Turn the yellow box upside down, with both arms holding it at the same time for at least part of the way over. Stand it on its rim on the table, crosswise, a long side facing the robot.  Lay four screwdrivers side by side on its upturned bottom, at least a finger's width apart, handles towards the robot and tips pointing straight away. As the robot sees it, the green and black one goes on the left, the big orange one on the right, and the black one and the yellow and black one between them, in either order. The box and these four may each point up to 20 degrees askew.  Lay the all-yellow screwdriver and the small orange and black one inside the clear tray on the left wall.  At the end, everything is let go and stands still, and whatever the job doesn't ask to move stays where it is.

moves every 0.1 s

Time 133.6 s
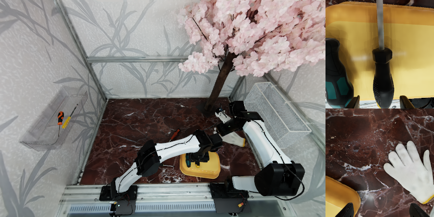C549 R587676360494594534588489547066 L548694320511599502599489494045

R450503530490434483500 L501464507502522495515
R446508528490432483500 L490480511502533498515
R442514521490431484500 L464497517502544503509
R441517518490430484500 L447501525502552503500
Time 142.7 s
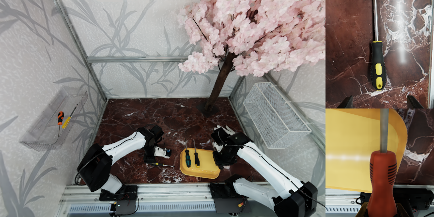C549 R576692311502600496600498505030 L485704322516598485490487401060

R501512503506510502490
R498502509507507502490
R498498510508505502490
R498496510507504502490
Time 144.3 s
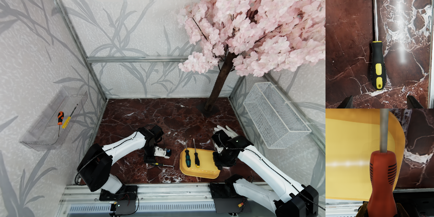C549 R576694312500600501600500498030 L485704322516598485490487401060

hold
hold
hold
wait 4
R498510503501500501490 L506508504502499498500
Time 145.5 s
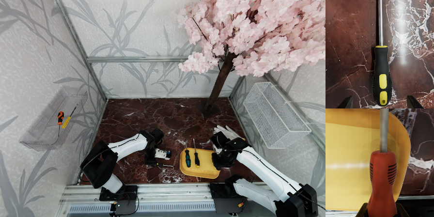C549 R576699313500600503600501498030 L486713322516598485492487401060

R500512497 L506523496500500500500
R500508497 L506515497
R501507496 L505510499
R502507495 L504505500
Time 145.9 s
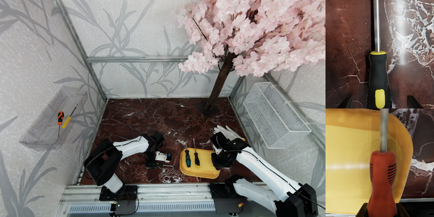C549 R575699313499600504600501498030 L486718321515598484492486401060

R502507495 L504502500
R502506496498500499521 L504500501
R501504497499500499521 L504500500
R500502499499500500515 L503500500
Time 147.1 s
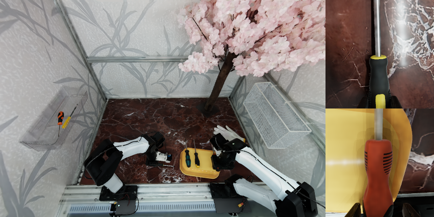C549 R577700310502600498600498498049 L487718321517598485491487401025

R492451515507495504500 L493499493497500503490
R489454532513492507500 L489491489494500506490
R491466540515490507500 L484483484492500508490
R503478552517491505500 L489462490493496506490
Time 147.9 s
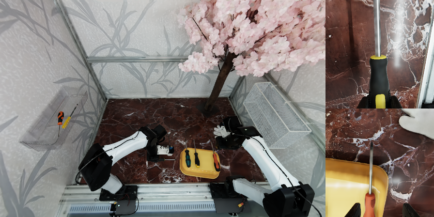C549 R584684338497596527600503501049 L490700322517598486508485402025

R537473560522497497500 L538454504498455501490
R528477543517497497500 L555459507498449500490
R520480532513497498500 L565466510497446500490
R509484521510497499500 L572478510496444501490
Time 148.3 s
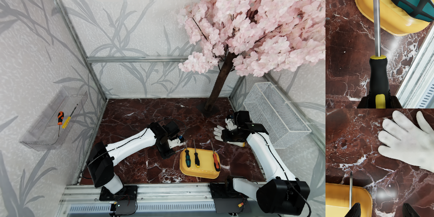C549 R594681348500593537600500499049 L508687323522597494548484414025

R503486516508497500500 L574485509497442501490
R500487513507497500500 L574492506498441502490
R500487512506497500500 L572496504499440503490
R500488511506498501500 L575498501500442500490
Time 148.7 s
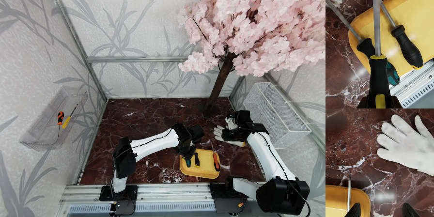C549 R594681349500592539600499501049 L534686323521598501584483448025

R500488511506498501500 L576499498502445498490
R500490510505499501500 L572500494503454494490
R499493507504499500500 L567500493504462491490
R499496504 L541507495503472494490
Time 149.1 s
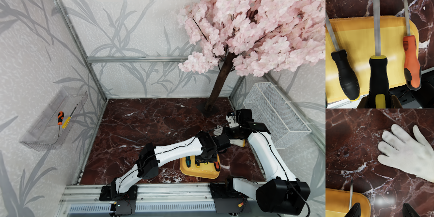C549 R594678351499590543600500502049 L560688318525596511596477484025

L521513499503480497490
L502515504502487501490
L497513507502491502490
L498509509503494501490
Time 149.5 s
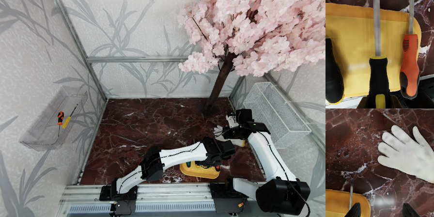C549 R594678352499590544600500502049 L562693315522597513598479495025

L500504509503496500490
L501501509504498499490
L501498509504498499490
L501498509504498499490
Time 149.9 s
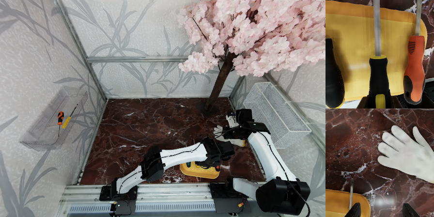C549 R594678352499590544600500502049 L562694315521597514598479497025

L501496510503498499490
L501496508503499499490
L501496506
L501496505
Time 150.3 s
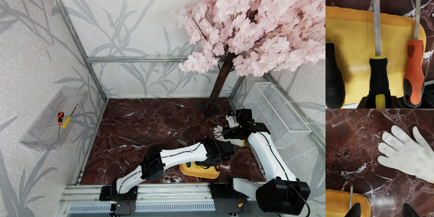C549 R594678352499590544600500502049 L562694317521597516598480497025

L501496504
L501497502
L501497502
L501498500
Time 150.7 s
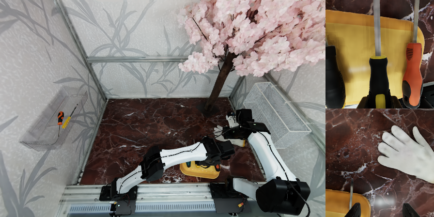C549 R594678352499590544600500502049 L562694317521596517598479497025

hold
hold
hold
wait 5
L508507501500501493490
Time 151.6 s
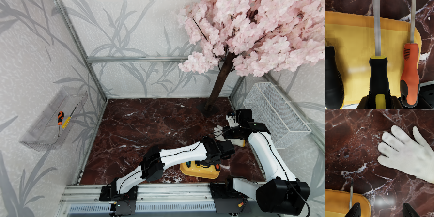C549 R594678352499590544600500502049 L563693318522596517598478497025

L517514503500501485490
L507519501500501487490
L501510500499501489490
L503495501500501490490
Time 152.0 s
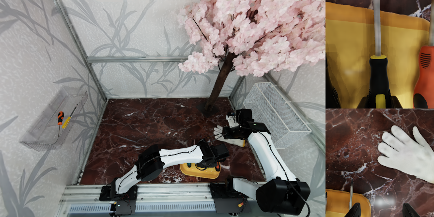C549 R594678352499590544600500502049 L562702317527595517596473497025

L503495501499501494490
L503495500499501496490
L503495500499500496490
L503495501500500496490
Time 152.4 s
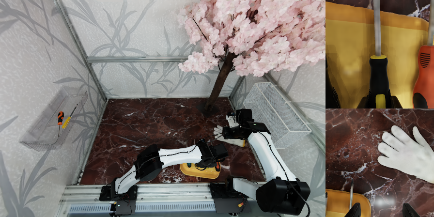C549 R594678352499590544600500502049 L562702317529594517596471497025

L503495500500500496490
L503495500500500496521
L503495500499500497521
L502496500499500498515
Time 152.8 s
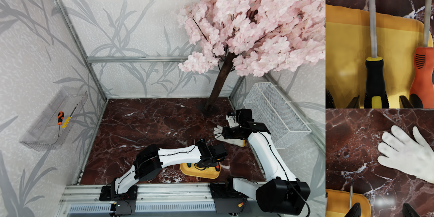C549 R594678352499590544600500502049 L563701318532593517595468497044

L499496499
L498497498
L498498498
L494501498500501503500
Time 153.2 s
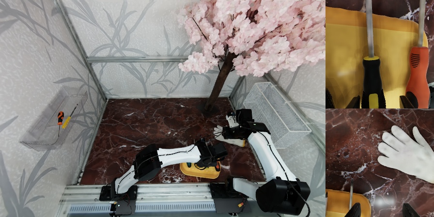C549 R594678352499590544600500502049 L563700318533593516594467497044

L491503497499500505500
L486499496499500507500
L482492495498500508500
L490464496500500501500
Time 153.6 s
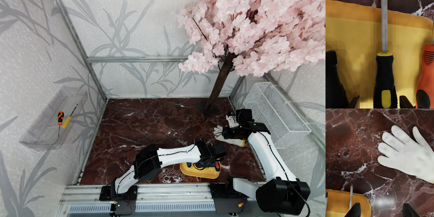C549 R594678352499590544600500502049 L560700317528595515596472498044

L499435498502500494500
L501419498504500487500
L498417497504500485500
L492441496503500490500
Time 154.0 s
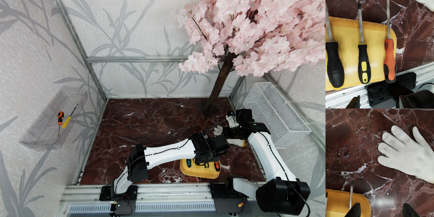C549 R594678352499590544600500502049 L560676317542589519591458497044

L494464496502500494500
L497489497
L499503497
L500506498
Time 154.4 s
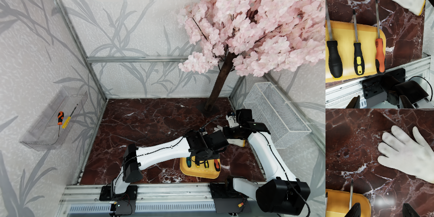C549 R594678352499590544600500502049 L559668317546587520589454496044

L500506498
L501506498
L501505498
L501505499
L501505500
L501504500
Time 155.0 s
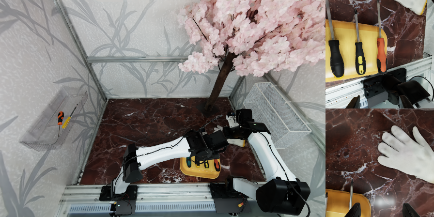C549 R594678352499590544600500502049 L559669317545587520589455496044

L502504500
L502504500
L502504501
L502504500
L502503500
L501502500
hold
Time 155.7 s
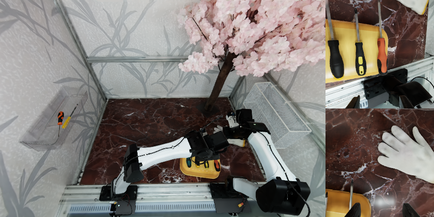C549 R594678352499590544600500502049 L559670317544588520590456496044

hold
hold
hold
hold
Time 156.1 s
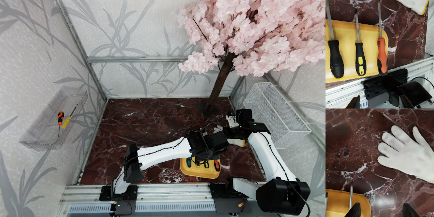C549 R594678352499590544600500502049 L559670317544588520590456496044

hold
hold
hold
hold
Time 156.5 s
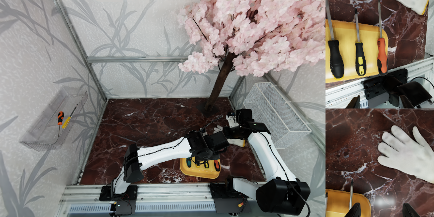C549 R594678352499590544600500502049 L559670317544588520590456496044

hold
hold
hold
hold
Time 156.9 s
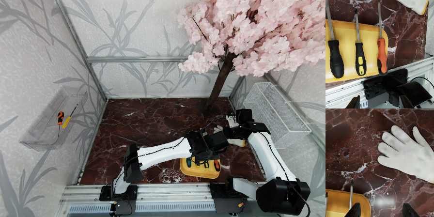C549 R594678352499590544600500502049 L559670317544588520590456496044

done
